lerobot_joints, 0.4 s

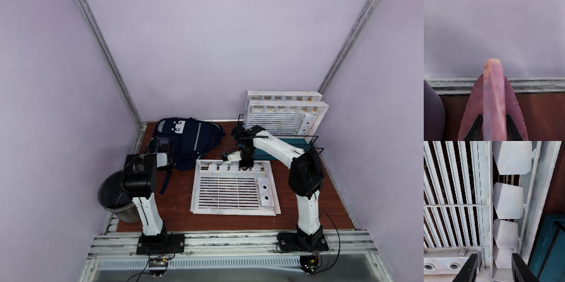R joints 34 119 102 -73 0 -55, 337 -85 98, 1 1 -100, 100 -5 1, 35. L joints 0 112 59 -25 -68 -79, 340 463 70, 7 92 -38, 100 -6 4, 19. Camera -116 77 861, 63 0 -78, -1 -100 -1
{"right_j1.pos": 33.9, "right_j2.pos": 118.6, "right_j3.pos": 102.3, "right_j4.pos": -72.6, "right_j5.pos": 0.3, "right_j6.pos": -54.5, "right_grip.pos": 41, "left_j1.pos": 0.4, "left_j2.pos": 112.2, "left_j3.pos": 59.1, "left_j4.pos": -24.6, "left_j5.pos": -67.6, "left_j6.pos": -79.5, "left_grip.pos": 22}

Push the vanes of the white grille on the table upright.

{"right_j1.pos": 33.9, "right_j2.pos": 118.6, "right_j3.pos": 102.3, "right_j4.pos": -72.3, "right_j5.pos": 0.3, "right_j6.pos": -54.5, "right_grip.pos": 41, "left_j1.pos": 0.4, "left_j2.pos": 112.5, "left_j3.pos": 59.3, "left_j4.pos": -25.2, "left_j5.pos": -67.8, "left_j6.pos": -79.3, "left_grip.pos": 0}
